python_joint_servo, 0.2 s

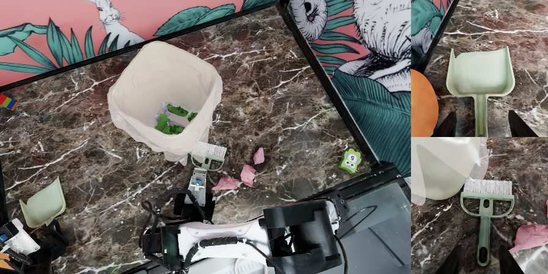R joints 77 121 81 -67 46 116, 190 -11 57, 65 -35 -67, -50 -86 -4, 43. L joints 43 50 15 -10 22 21, 226 420 65, 72 15 -68, 21 -98 1, 57. Camera 131 -10 750, 26 -10 -96, -36 -93 0
right.servo_j([1.347, 2.109, 1.421, -1.170, 0.800, 2.024])
right.gripper.move(0.043)
left.servo_j([0.751, 0.877, 0.258, -0.183, 0.381, 0.366])
left.gripper.move(0.057)

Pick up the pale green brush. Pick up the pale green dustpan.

right.servo_j([1.353, 2.116, 1.394, -1.199, 0.814, 2.027])
right.gripper.move(0.042)
left.gripper.move(0.056)
